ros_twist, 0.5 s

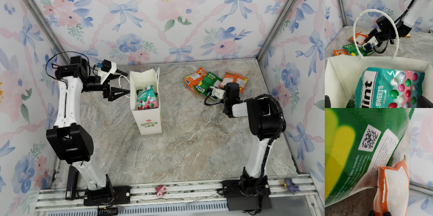R 517 -329 36, 84 -23 -49, 47 -14 87, 11. L 379 184 325, 13 -96 -26, -99 -14 1, 83. Camera -103 46 970, 49 0 -87, -5 -100 -2

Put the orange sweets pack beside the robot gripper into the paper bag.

right_twist: {linear: {x: -0.024, y: -0.087, z: 0.115}, angular: {x: 1.16, y: -0.33, z: -0.03}}
right_gripper: {position: 0.008}
left_twist: {linear: {x: 0.000, y: 0.000, z: 0.000}, angular: {x: 0.00, y: 0.00, z: 0.00}}
left_gripper: {position: 0.081}
